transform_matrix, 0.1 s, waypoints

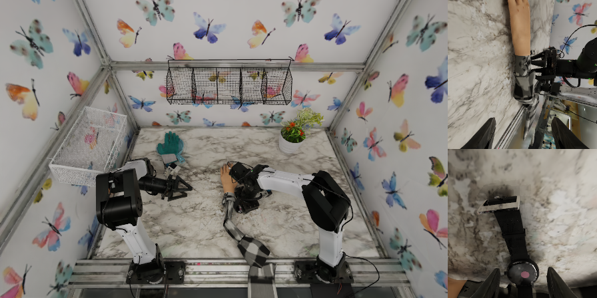R 244 -24 29, -6 15 -99, -94 -35 0, 52. L 272 215 116, 0 -91 -42, 1 -42 91, 59. Camera -122 70 881, 63 -1 -78, -1 -100 1
right matrix: 0.344 -0.937 -0.058 0.244 -0.925 -0.349 0.148 -0.024 -0.159 0.003 -0.987 0.029; gripper: 0.052
left matrix: 1.000 0.009 -0.004 0.272 0.000 -0.424 -0.906 0.215 -0.010 0.906 -0.424 0.116; gripper: 0.059

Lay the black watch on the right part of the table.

right matrix: 0.347 -0.936 -0.064 0.242 -0.923 -0.353 0.154 -0.013 -0.166 0.006 -0.986 0.015
left matrix: 1.000 0.016 -0.001 0.272 0.006 -0.426 -0.904 0.216 -0.015 0.904 -0.427 0.116; gripper: 0.060
